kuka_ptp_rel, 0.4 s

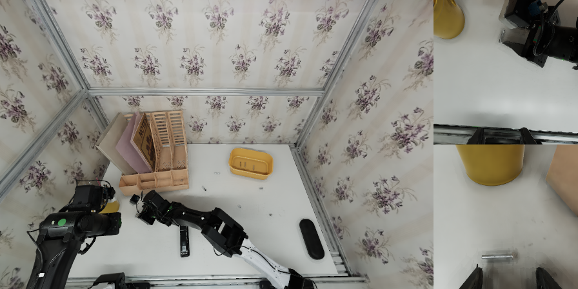R joints 59 154 119 -3 -12 -6, 309 305 18, 23 78 -59, 95 -30 -2, 44. L joints 4 56 64 -79 0 0, 181 314 211, 33 3 -94, 7 -100 -1, 28. Camera -63 -26 883, 68 -3 -73, -2 -100 2

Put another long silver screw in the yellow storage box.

R: PTP_REL {A1 -0.03, A2 0.32, A3 0.69, A4 -0.63, A5 -0.11, A6 -0.11}
L: GRIP(27.6)
